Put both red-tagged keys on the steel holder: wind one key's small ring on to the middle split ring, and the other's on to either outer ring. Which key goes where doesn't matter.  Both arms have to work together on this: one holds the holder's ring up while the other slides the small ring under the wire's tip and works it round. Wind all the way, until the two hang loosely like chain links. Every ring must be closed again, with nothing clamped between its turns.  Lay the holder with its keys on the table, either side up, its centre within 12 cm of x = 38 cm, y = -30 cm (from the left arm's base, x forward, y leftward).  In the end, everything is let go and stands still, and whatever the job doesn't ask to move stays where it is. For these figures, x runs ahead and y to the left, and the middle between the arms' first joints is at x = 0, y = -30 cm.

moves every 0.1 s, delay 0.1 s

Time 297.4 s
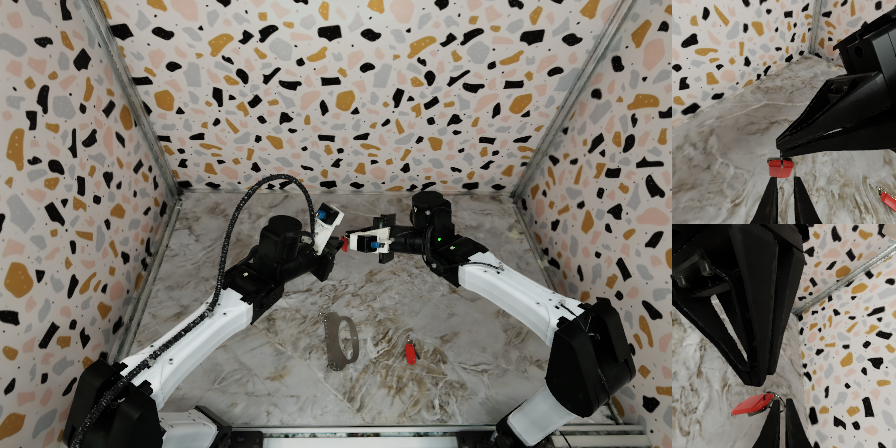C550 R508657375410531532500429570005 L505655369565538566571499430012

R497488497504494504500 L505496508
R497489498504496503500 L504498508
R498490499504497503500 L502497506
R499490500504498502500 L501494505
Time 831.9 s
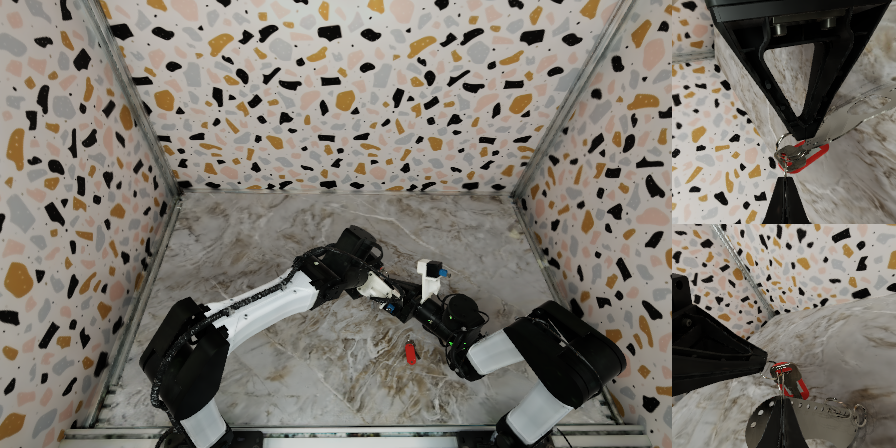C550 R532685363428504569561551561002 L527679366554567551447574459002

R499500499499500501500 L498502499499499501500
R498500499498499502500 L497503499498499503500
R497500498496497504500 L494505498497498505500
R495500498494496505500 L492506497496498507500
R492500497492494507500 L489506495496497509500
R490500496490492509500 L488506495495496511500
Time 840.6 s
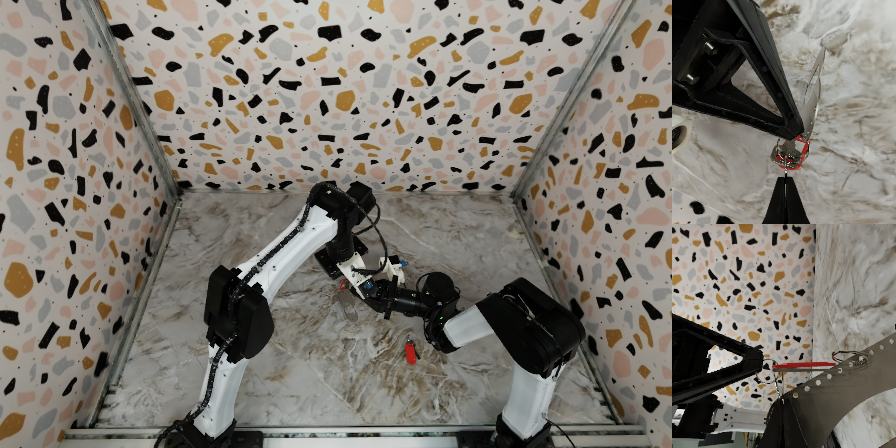C550 R511685356403501523501600498002 L509681363515599503418514445002

L500502499
R500498500
R501496500
R501496500 L500498499
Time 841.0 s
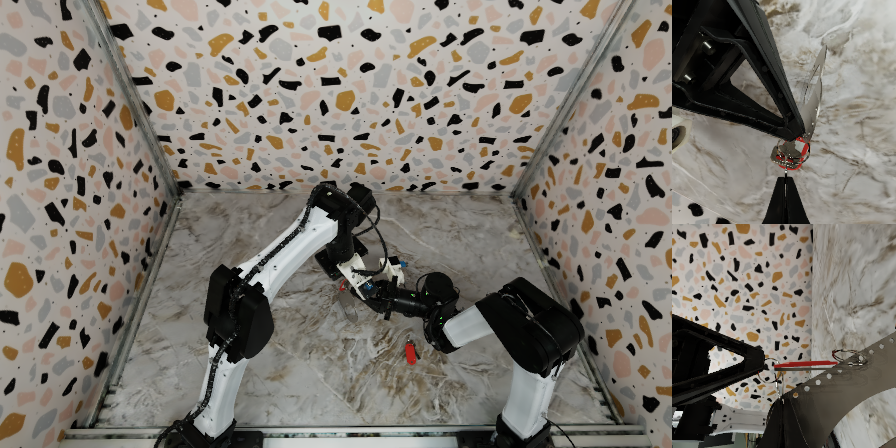C550 R511686357403502524501600496002 L509682363515599503418514445002

R500496500 L499498499
R500496499 L499498499
R500496500 L499498499
R500496499 L499498499
R500496500 L499498499
R500496500 L499498499
R500496500 L499498499
R500496500 L500498499
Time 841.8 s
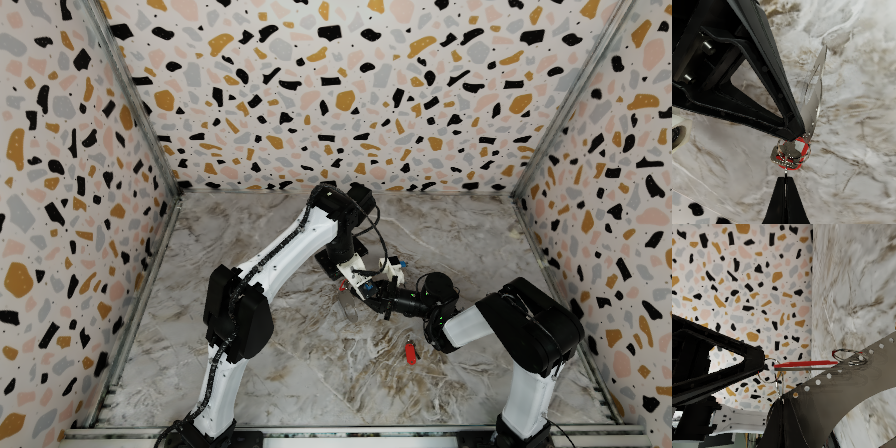C550 R511686357403502524501600497002 L509682363515599503418515445002

R500497500
R500497500
R500497499
R500498500
R500498500
R501498500
R500498500
R500498500
R500498500
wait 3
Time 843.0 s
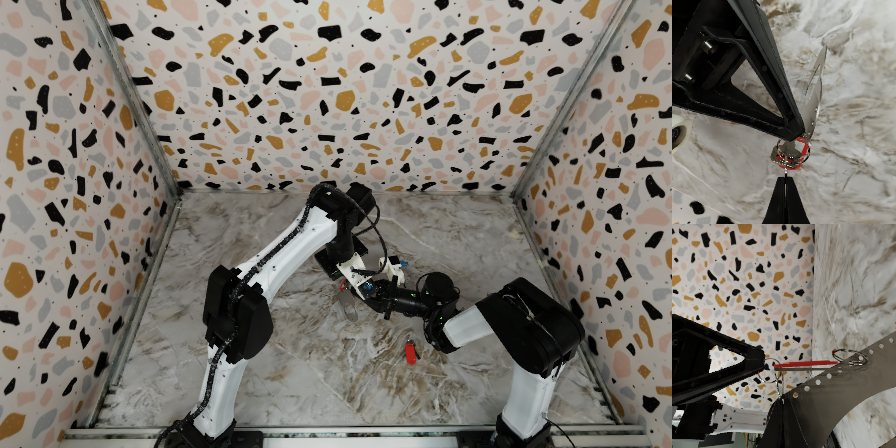C550 R511686356403501524501600497002 L509682363515599504418515445002

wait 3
L500501501
L500501501500500501506
L500501501500500501506
L500502501500500501507
R501504500 L500502501499500500505
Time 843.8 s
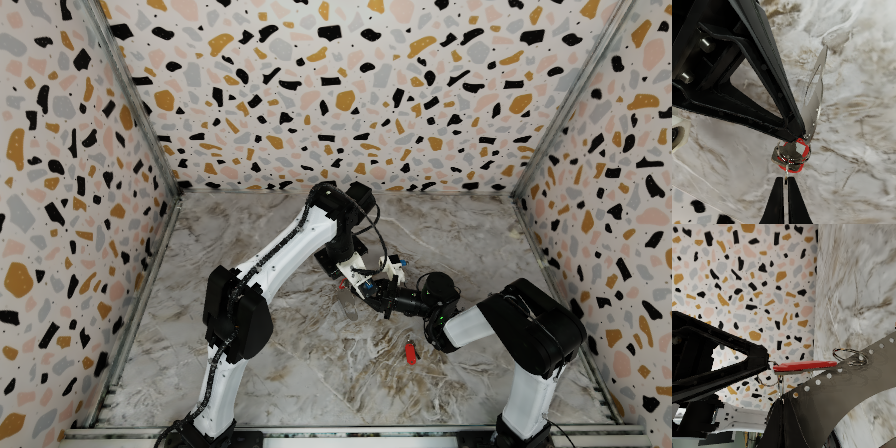C550 R511684356403500523500600499002 L509681363515599504418515445006

R501506500 L500502501
R501506500 L500502500
R501505501 L500503500
R501505501 L500504500
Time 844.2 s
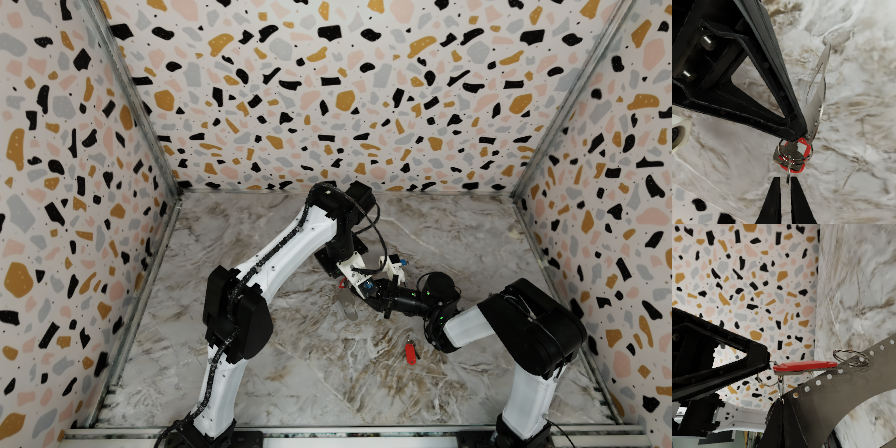C550 R511684356403500523500600499002 L509681363515599504418515445008

R501505501 L501504500
R501505501 L501503500
R501505500
R501505500
R500505500
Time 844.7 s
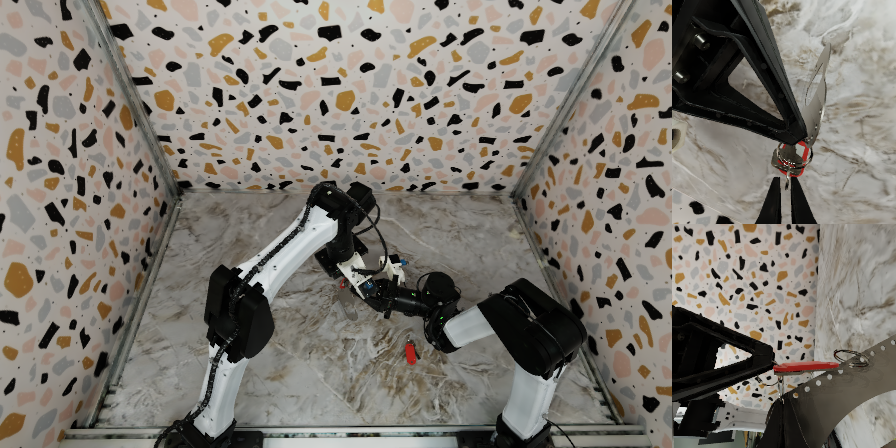C550 R511685356403500523500600498002 L509682363515599503418514445008

R500505500
R500505500
R501505500
R501504500
R500504500
R500502500
R500502500
hold
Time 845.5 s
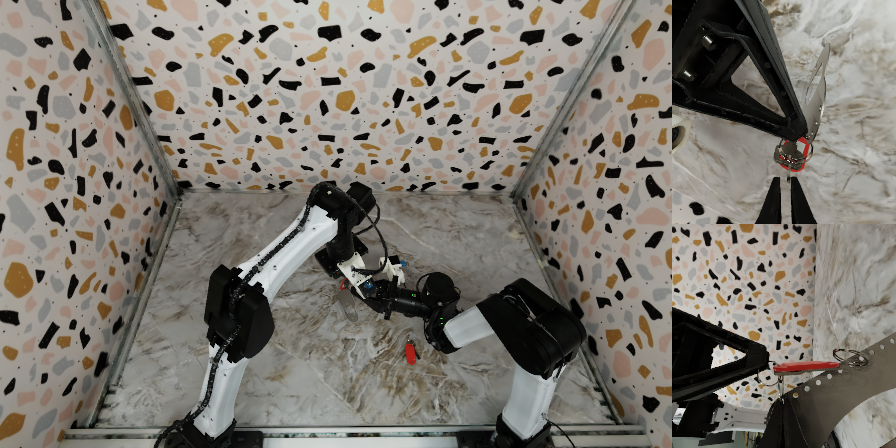C550 R511685356403501523500600498002 L509682363515599503418514445008

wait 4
L500500500500500501507
L500500500500500501507
hold
hold
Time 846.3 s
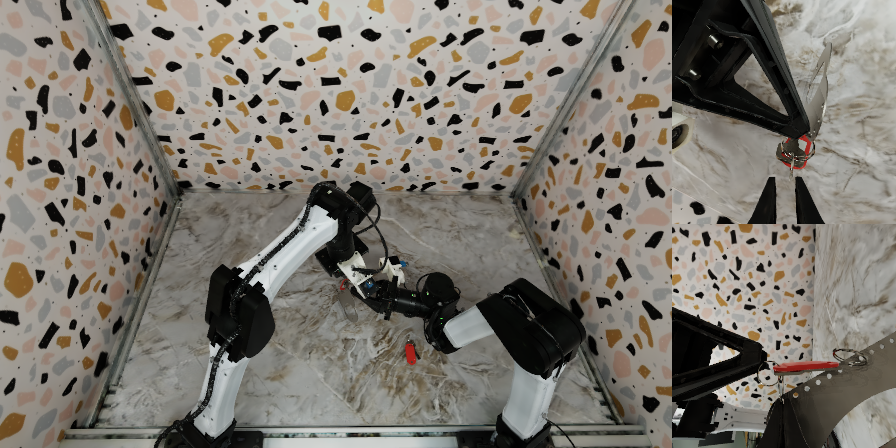C550 R511685356403501523501600497002 L509681363515599503418514445014

hold
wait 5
L497496498500500501495
L496493496499500501495
L497486498500500501494
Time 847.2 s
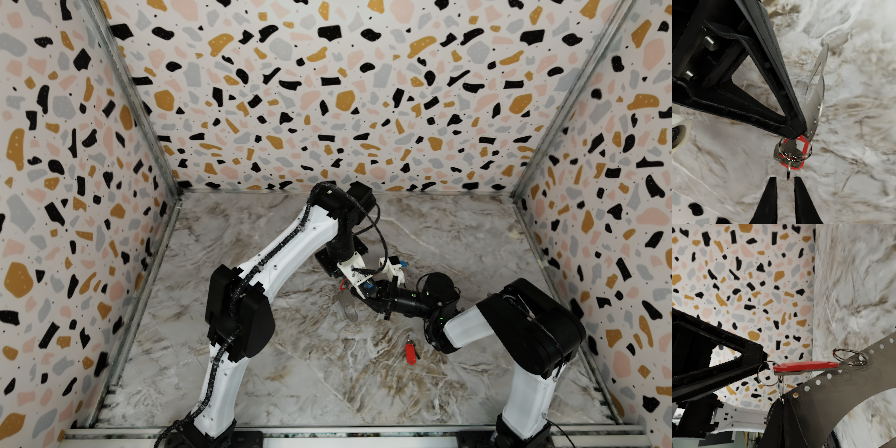C550 R511686356403501523501600497002 L509681363515599502418514445009

L500482501501500500495
L503486504503500498495
L504494505503500496500
L503498503505501493506
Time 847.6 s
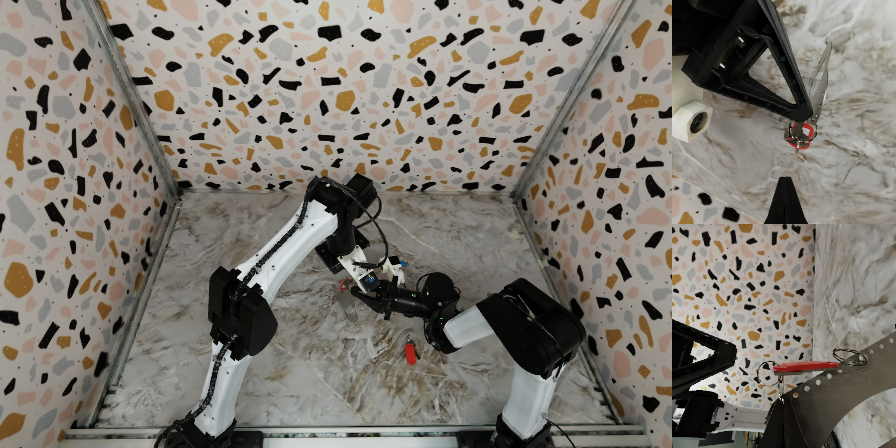C550 R511686356403501523501600497002 L509676364516599505418516445000

L504497504507501489506
L504489502511502484507
L506478504515502478506
L506475503517502475506
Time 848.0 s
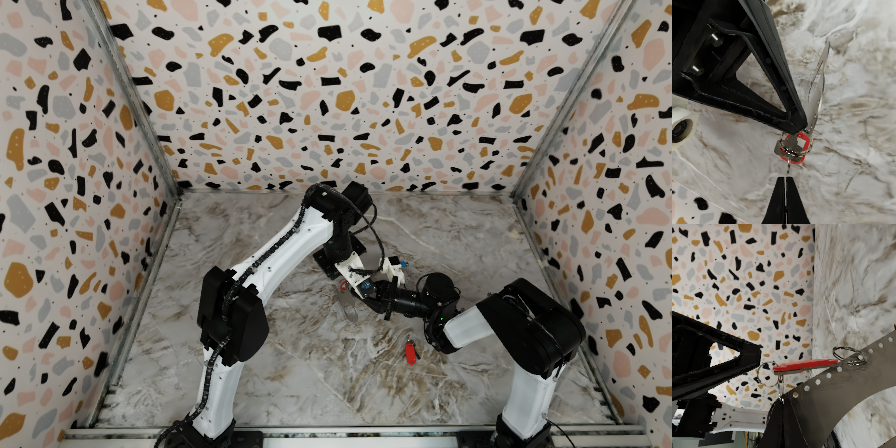C550 R511686356403501523501600497002 L508680362522597508419522446004

L507477503518503473505
L507480503518503473505
L507482503518504473500
L508481504519504473500
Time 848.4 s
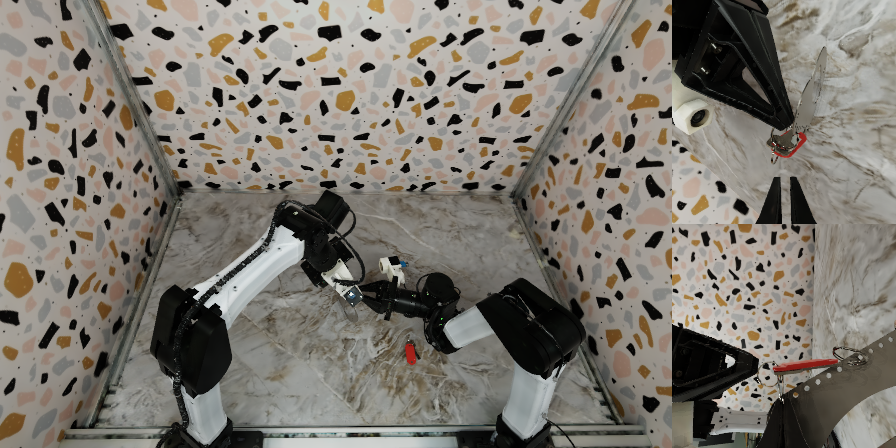C550 R511686356403501523501600497002 L505680359542589519426545450009

L508480504520504472500
L508479504520504472505
L509478504521504472505
L510477505521504472505
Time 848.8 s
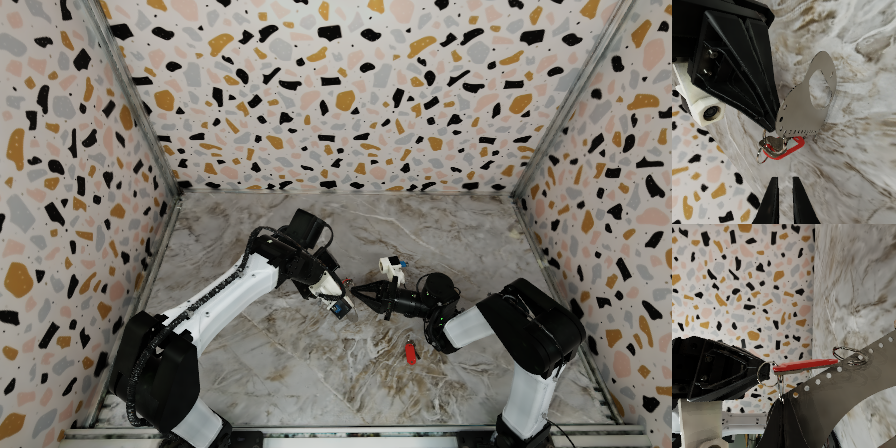C550 R511686356403501523501600497002 L503681358556578528435562456013

L509476504522504472500
L509475504522504471500
L508474504522503471500
L509472504522503471500
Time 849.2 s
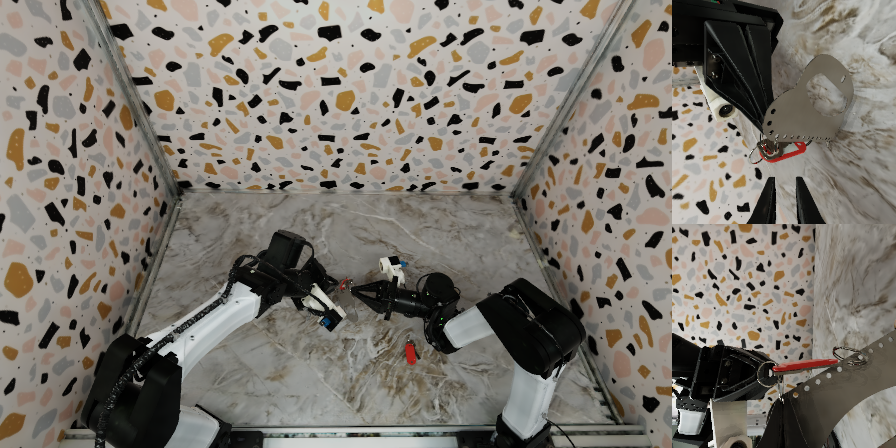C550 R511686356403501523501600497002 L502684356570562536449579465015

L509470504523503471500
L509468503524504470500
L507466502525504470500
L507465501525504470500
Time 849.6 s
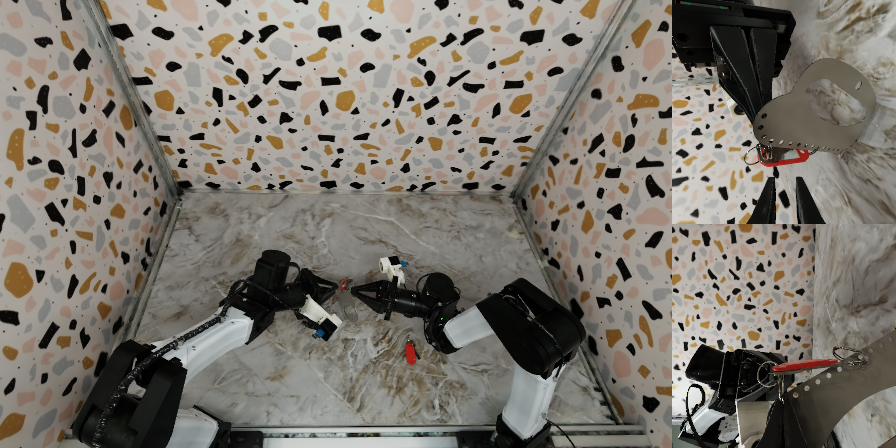C550 R511686356403501523501600497002 L503685356581541543467591477015

L506468500524504471500
L506473498522503474500
L504474496521503476500
L503474496518502479500
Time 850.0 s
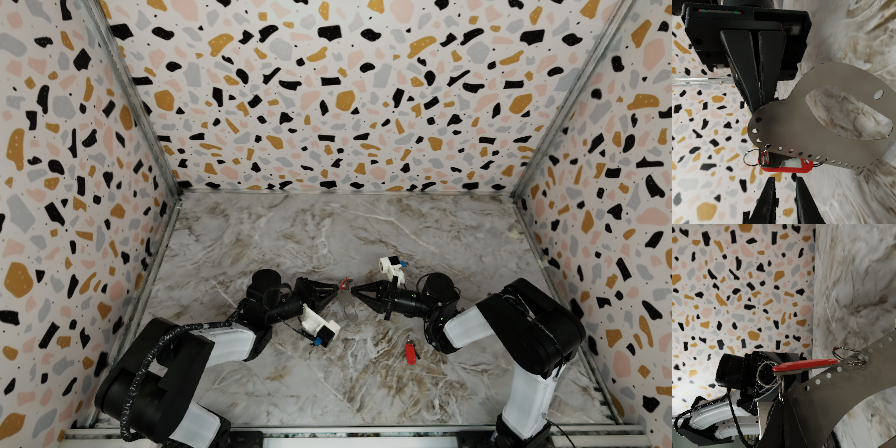C550 R511686356403501523501600497002 L504689357587518546486598488015

L502474496516502483500
L501474495513502486500
L501475494511502489500
L500480493508502492500
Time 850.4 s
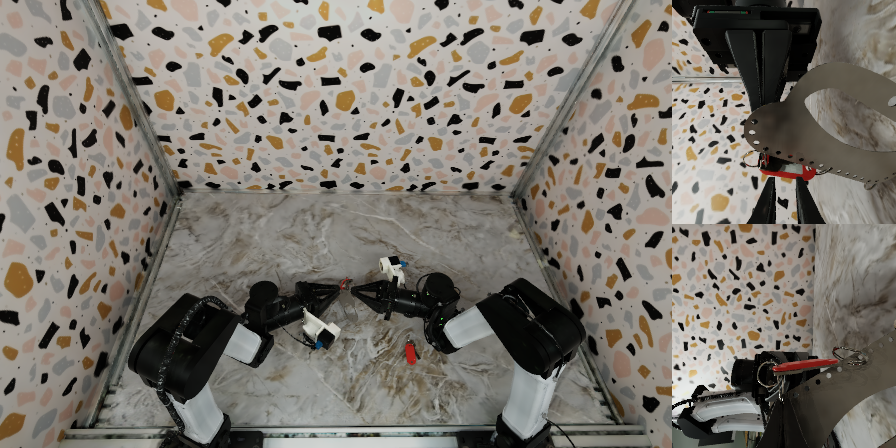C550 R511686356403501523501600497002 L505687357588508547494600494015

L500487493506502494500
L499492494504501495500
L499496494502501496500
L499493494503501496500
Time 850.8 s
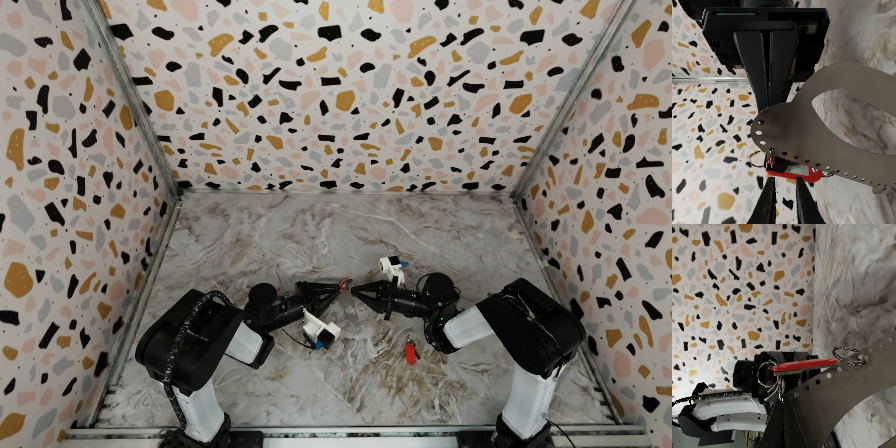C550 R511686356403501523501600497002 L505688357588507546495600494015

L499489494504501496500
L499488494504501496500
L499489494504501496500
L499489494504501496500
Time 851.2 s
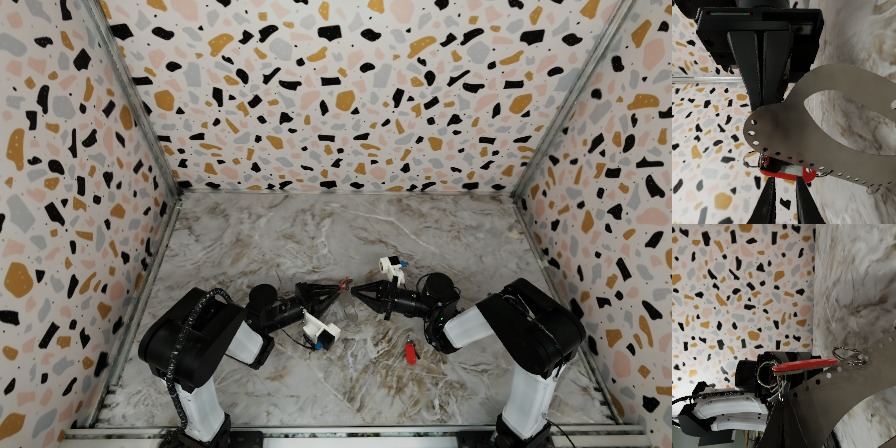C550 R511686356403501523501600497002 L505688357588506546496600494015

L499489494504501496500
L499489495503501497500
L500490497503501497500
L500492498503501498500
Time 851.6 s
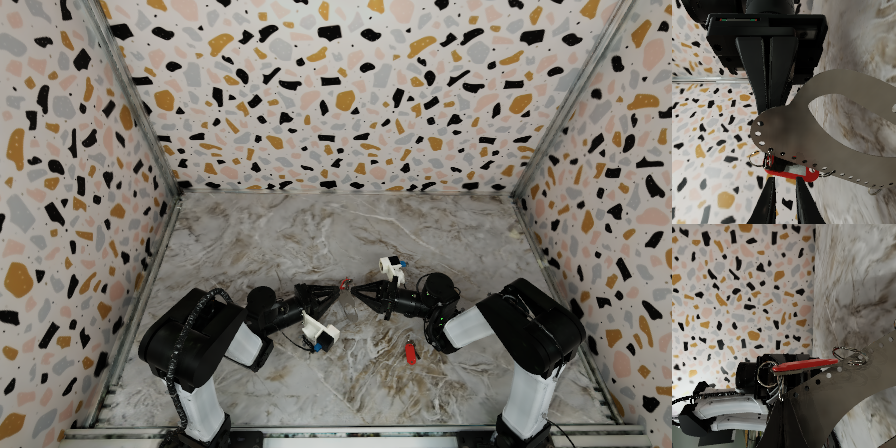C550 R511686356403501523501600497002 L505687356589504546498600495015

L500493499
L500496500
hold
hold
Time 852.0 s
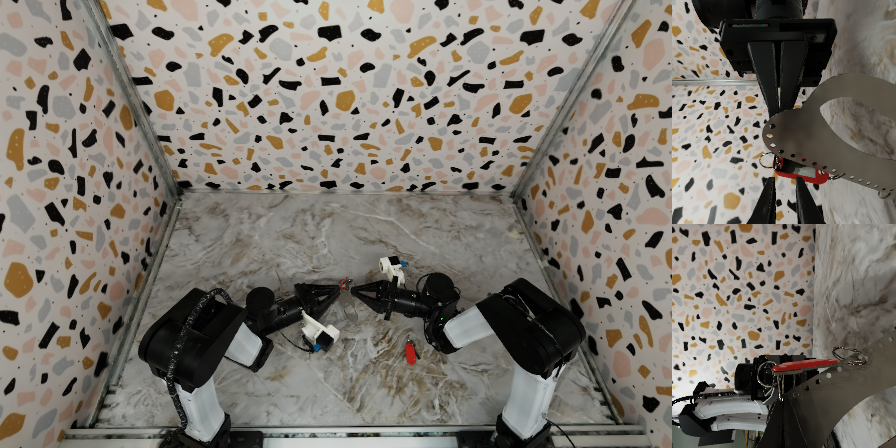C550 R511686356403501523501600497002 L505686356589502545499600497015

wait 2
L501500501499499501500
L503500502
L504500504
L506501506
L509501507
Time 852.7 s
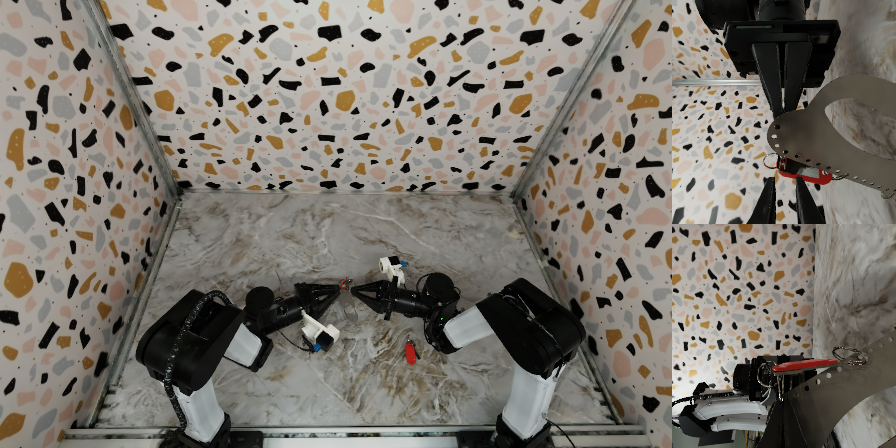C550 R511686356403501523501600497002 L505685355589502545499600497015

L509499507
L508498508
L507499508
L507498507
